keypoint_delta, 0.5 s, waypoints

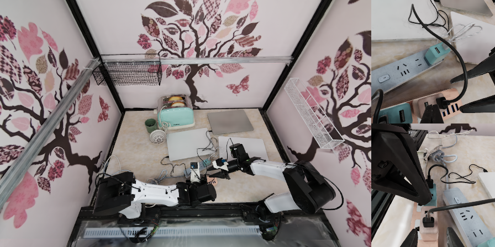R 123 779 304, -91 38 -15, -16 1 99, 33. L 73 772 283, 31 59 74, 93 -34 -12, 0. Camera 883, -1 77 64, 100 1 0

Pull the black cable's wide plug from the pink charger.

R500500500500499503501499494 L500500500498499501498499501
